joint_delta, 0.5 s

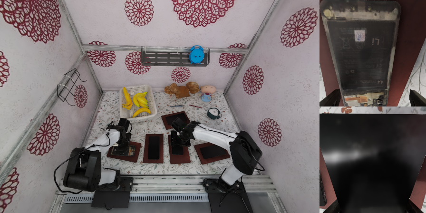R joints 45 97 63 -47 -5 44, 224 -58 61, 8 18 -98, 5 -98 -18, 73. L joints -8 76 40 -49 0 -97, 206 274 42, 8 -2 -100, 100 -4 8, 91. Camera -135 67 876, 64 -1 -77, 1 -100 2

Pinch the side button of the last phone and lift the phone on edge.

R509549515446526491459 L497527490510499507501
